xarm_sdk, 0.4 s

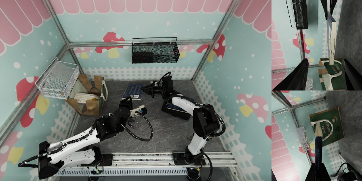R 409 -5 255, 27 94 -19, -30 -11 -95, 9. L 259 80 313, 93 -25 -26, -28 -8 -96, 56. Camera -129 47 890, 64 0 -77, -1 -100 0
right.set_servo_cartesian([408.7, -5.3, 254.7, -101.6, 14.4, -18.9])
right.set_gripper_position(83)
left.set_servo_cartesian([258.9, 79.9, 313.0, -104.9, -8.3, -102.7])
left.set_gripper_position(514)

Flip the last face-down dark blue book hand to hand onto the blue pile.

right.set_servo_cartesian([410.7, -5.5, 252.8, -101.9, 14.7, -19.7])
right.set_gripper_position(0)
left.set_servo_cartesian([259.1, 81.0, 311.5, -105.1, -8.1, -102.2])
left.set_gripper_position(508)
